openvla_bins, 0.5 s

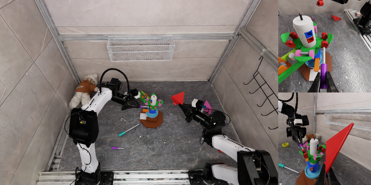R 235 70 777, -77 -55 34, 64 -64 42, 3. L -8 80 841, 87 38 32, -9 76 -65, 10. Camera 897, 0 -64 -77

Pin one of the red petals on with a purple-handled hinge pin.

89 128 129 174 132 75 0 128 128 128 128 128 128 0
